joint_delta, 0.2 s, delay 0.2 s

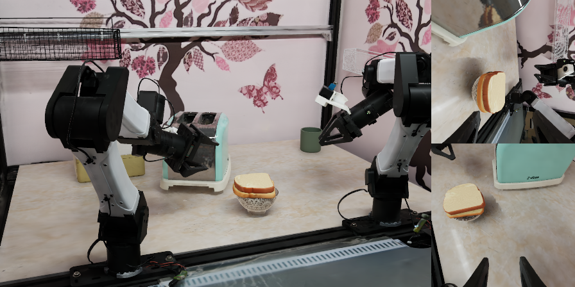R joints -25 53 43 -72 -51 -79, 180 -242 168, 41 67 -62, 85 -53 -1, 37. L joints -28 57 24 2 43 -56, 194 69 155, 23 -90 -38, -11 -41 90, 60. Camera -784 407 488, 90 -33 -28, -34 -94 0

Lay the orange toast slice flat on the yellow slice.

R500500500500500500501 L501500503497501502501
